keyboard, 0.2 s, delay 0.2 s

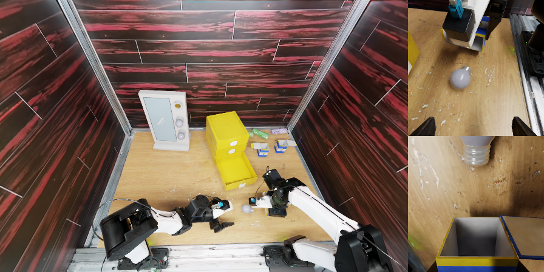R 328 810 258, 11 99 2, 11 -4 99, 49. L 116 790 228, 91 39 14, 17 -4 -99, 75. Camera 882, 1 75 66, 100 -1 0

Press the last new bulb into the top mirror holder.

R> d8 r8 w15 i5 e4 j5 x1 L> d5 f14 w17 e3 l1
